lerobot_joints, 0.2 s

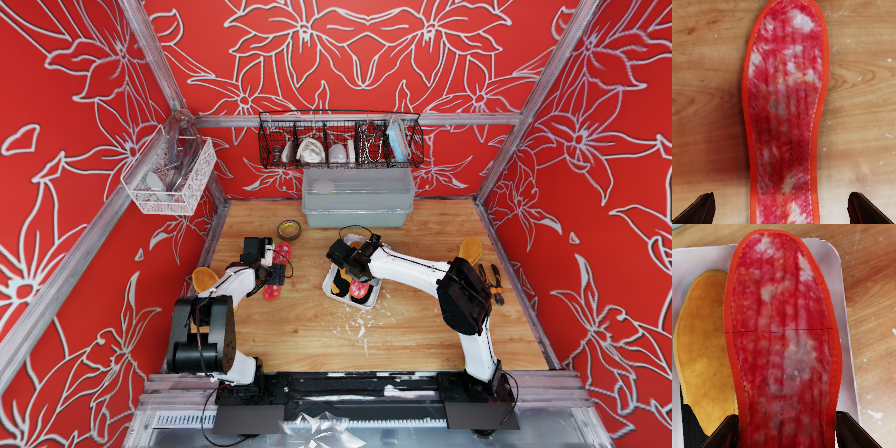R joints 53 119 93 -54 33 74, 338 -28 86, 50 -22 -84, -43 -90 -2, 58. L joints 1 86 45 -20 3 5, 341 302 55, 48 -4 -88, -9 -100 0, 80. Camera -133 76 886, 64 0 -77, -1 -100 0
{"right_j1.pos": 52.6, "right_j2.pos": 118.6, "right_j3.pos": 92.6, "right_j4.pos": -54.2, "right_j5.pos": 32.6, "right_j6.pos": 73.9, "right_grip.pos": 61, "left_j1.pos": 0.8, "left_j2.pos": 85.9, "left_j3.pos": 44.7, "left_j4.pos": -19.6, "left_j5.pos": 2.8, "left_j6.pos": 5.2, "left_grip.pos": 84}

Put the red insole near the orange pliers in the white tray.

{"right_j1.pos": 51.3, "right_j2.pos": 120.0, "right_j3.pos": 85.5, "right_j4.pos": -45.0, "right_j5.pos": 32.3, "right_j6.pos": 72.3, "right_grip.pos": 48, "left_j1.pos": 1.3, "left_j2.pos": 92.4, "left_j3.pos": 42.7, "left_j4.pos": -9.3, "left_j5.pos": 4.0, "left_j6.pos": 6.6, "left_grip.pos": 84}
